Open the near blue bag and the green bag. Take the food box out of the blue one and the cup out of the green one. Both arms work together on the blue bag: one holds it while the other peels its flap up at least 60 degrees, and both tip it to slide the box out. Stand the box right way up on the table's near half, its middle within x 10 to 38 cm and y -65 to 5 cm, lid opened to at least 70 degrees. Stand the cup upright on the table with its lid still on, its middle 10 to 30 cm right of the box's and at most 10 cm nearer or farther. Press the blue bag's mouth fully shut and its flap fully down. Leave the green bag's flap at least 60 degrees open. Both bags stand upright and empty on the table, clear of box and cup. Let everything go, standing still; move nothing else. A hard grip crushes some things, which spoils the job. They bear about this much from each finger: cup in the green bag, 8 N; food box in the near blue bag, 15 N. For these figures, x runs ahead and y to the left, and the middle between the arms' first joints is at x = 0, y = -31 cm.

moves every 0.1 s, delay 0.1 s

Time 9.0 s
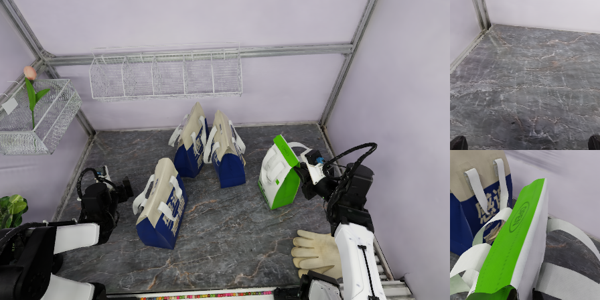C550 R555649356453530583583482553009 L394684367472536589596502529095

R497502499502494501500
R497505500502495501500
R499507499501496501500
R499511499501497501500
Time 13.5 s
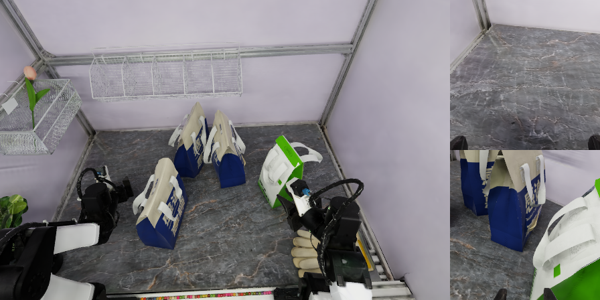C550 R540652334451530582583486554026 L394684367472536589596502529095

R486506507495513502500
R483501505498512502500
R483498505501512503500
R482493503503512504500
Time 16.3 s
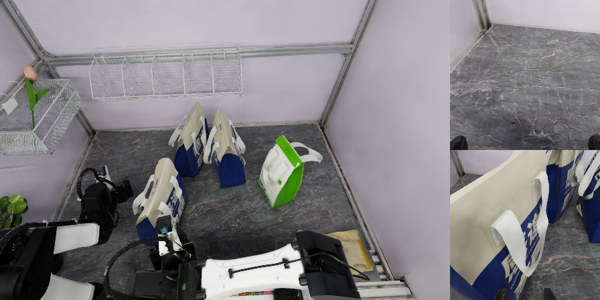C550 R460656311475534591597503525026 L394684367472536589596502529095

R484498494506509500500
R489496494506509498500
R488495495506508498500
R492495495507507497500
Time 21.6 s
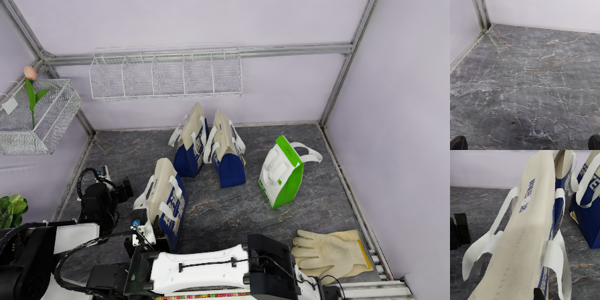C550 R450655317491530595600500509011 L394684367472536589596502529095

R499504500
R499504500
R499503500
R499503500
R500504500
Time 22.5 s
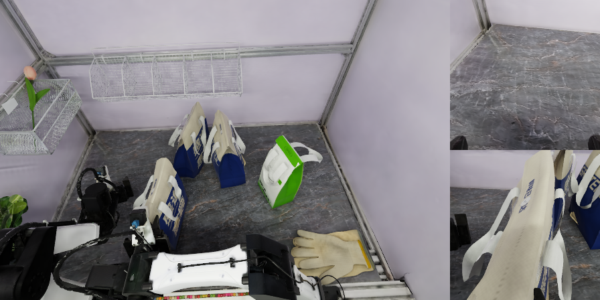C550 R449655317492530595600499509011 L394684367472536589596502529095

R508481504 L517479502502512489495
R510481505500497499500 L525468501504516484493
R512481506501494500500 L529460501505518481495
R517482508500491500500 L532461497504520480493
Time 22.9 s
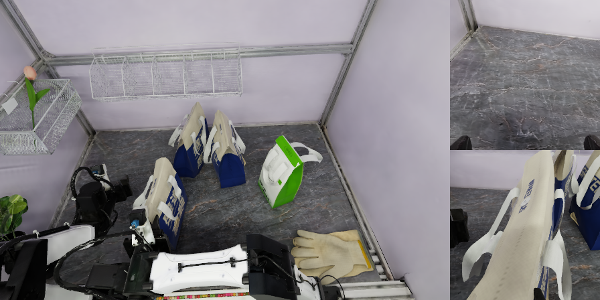C550 R450654317491529595599499510011 L397678366484536592598493520087

R517481510500489500500 L534465492502520479495
R517481511500487500500 L535468487501520479493
R516482511500485501500 L536467484500520478495
R510482508501488501500 L526476488500515483500
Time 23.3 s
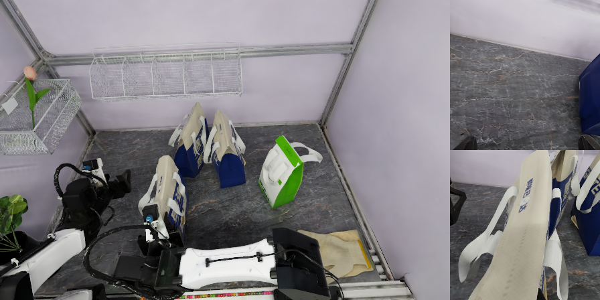C550 R456655320483531594598497519011 L406667364507531595597474501079

R511484510501485502500 L525474485499515483495
R513486511501483503500 L526473482499515482495
R513486508501485503500 L521475485500512485500
R508493507501489502500 L523469482501513484494
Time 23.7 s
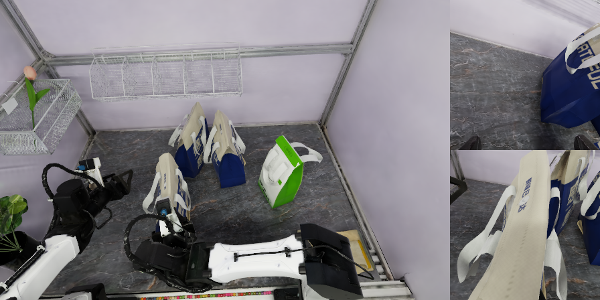C550 R462655323471532590595497531011 L414660359524529593590458489073

R502501504502493502500 L525469479499514482495
R502501502501495502500 L520474483499511485500
R502501501500496501500 L521472480499511483495
R502501501499497500500 L522472478497512481495
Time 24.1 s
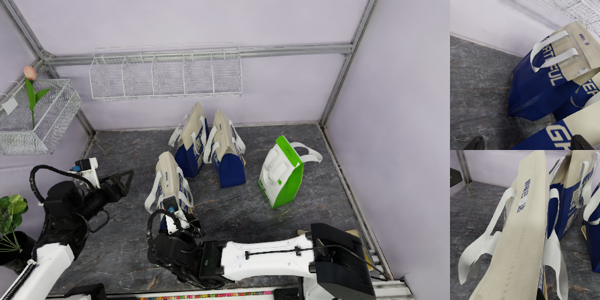C550 R463655324466529590593498535011 L420653354538523589581445480067

R502501501499497500500 L522472474494512478492
R502501500499497500500 L522471474493512476495
R502501500499497499500 L518475478491509475493
R502501500499497499500 L515481482488507475495
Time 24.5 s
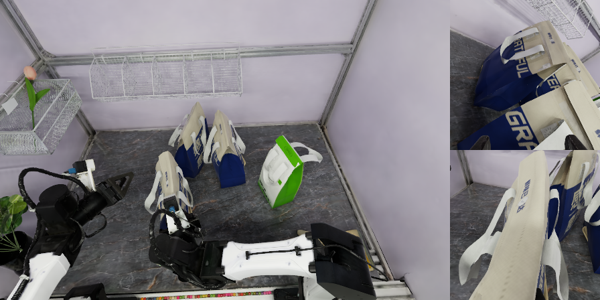C550 R463655325466528590593499536011 L425647348549518585568431475059

R502501500 L511486488486504475492
R502501499 L510488492485502475495
L515489493486503475493
L522489493487504475495
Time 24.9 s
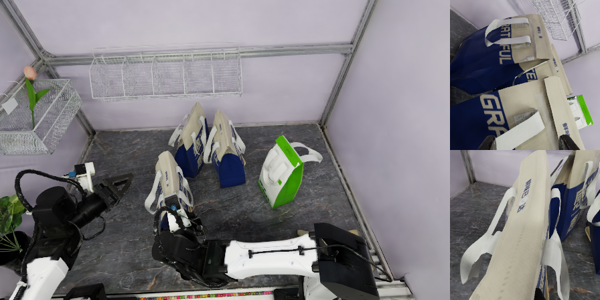C550 R463655325464529588592500538011 L429645344557516581546412485049

L528490492490506477493
L527492493492506480495
L520495496493503483500
L512495498496501487500
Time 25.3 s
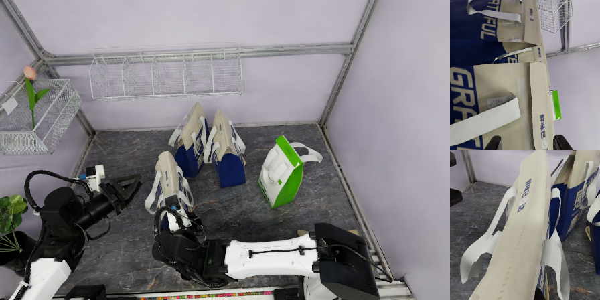C550 R463655325463529588592500538011 L437644342565512575525403494042

L510496500497500489495
L509497500497500491495
L510497500498501491500
L509498499498501492500
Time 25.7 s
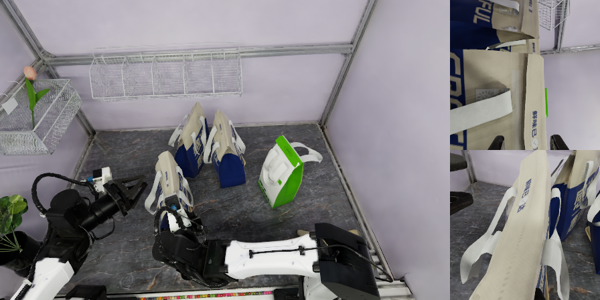C550 R463655325463529588592500539011 L441643341567509573514401498037

L509498499498500492500
L509498499498500492500
L507497500499500494500
L503497501500500496500
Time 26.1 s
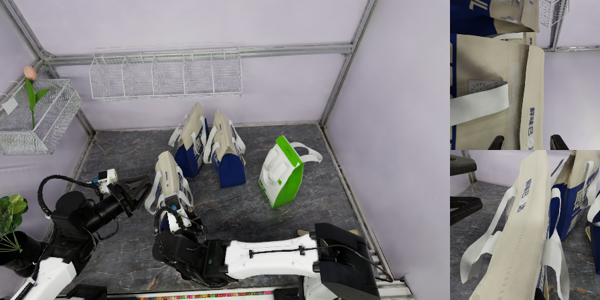C550 R463655325463529588592500539011 L444644341569506572508400502037

L501497501
L501497500
L501498500
L501498499
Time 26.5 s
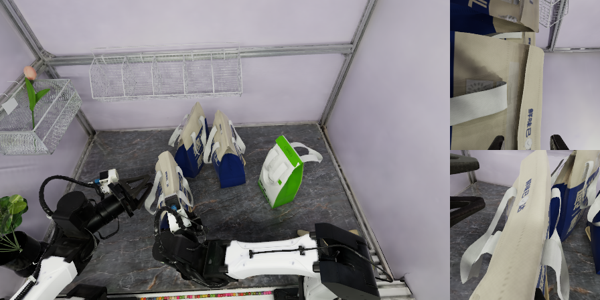C550 R463655325463529588592500539011 L444643341569505572505400503037

hold
hold
hold
hold
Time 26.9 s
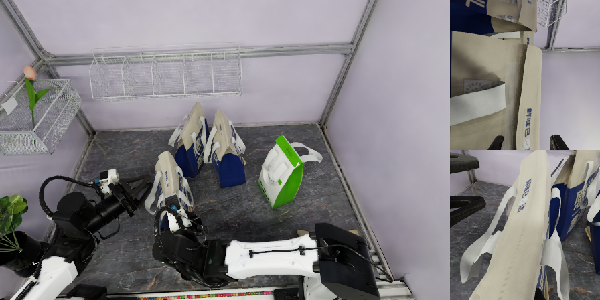C550 R463655325463529588592500539011 L445643341569504572504400502037

L506501500500497500500
L512502500500495500500
L516503500500493500500
L513503503500490500500
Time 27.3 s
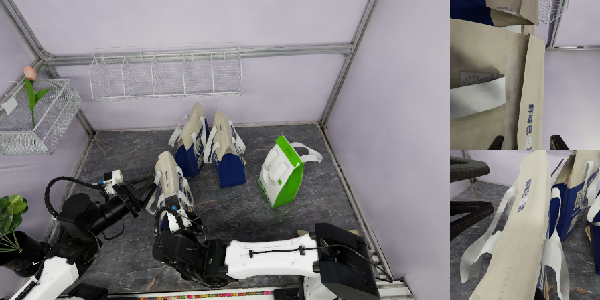C550 R463655325463529588592500539011 L449644340569505572504400502037

L509501507501490500500
L506500509501491500500
L505500510500493500500
L508500508499496500500
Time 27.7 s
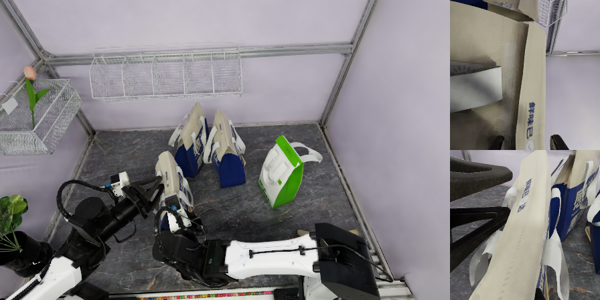C550 R464655325463529588592500538011 L453644341564503577504400501037

L510496506
L511491504
R497500500 L511486503
R497500500 L511483501
